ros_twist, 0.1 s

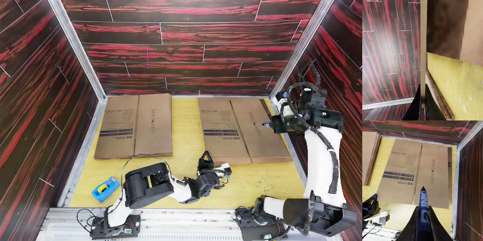R 282 -357 296, 57 5 -82, 9 -100 0, 18. L 260 -103 109, 96 -24 -12, -11 7 -99, 5. Camera -120 35 874, 61 -3 -79, -6 -100 -1

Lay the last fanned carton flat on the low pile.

right_twist: {linear: {x: 0.000, y: 0.000, z: 0.000}, angular: {x: 0.00, y: 0.00, z: 0.00}}
right_gripper: {position: 0.000}
left_twist: {linear: {x: 0.030, y: 0.107, z: 0.044}, angular: {x: 0.00, y: 0.01, z: -0.02}}
left_gripper: {position: 0.000}
